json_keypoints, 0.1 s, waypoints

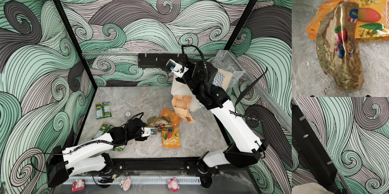R 362 -117 546, 98 19 -3, 12 -47 87, 3. L 185 49 177, 49 -57 -66, -84 -10 -53, 49. Camera -153 60 887, 65 0 -76, 0 -100 0
{"right": {"points": [244.0, -139.9, 550.3, 360.4, -111.5, 536.2, 363.2, -122.5, 556.7]}, "left": {"points": [126.5, 118.3, 256.1, 155.6, 46.0, 158.6, 213.8, 52.9, 195.4]}}

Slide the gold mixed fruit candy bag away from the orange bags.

{"right": {"points": [243.9, -139.6, 551.3, 360.7, -113.0, 538.8, 363.0, -122.4, 556.2]}, "left": {"points": [139.3, 110.7, 258.4, 162.9, 41.3, 157.2, 223.8, 47.3, 191.5]}}
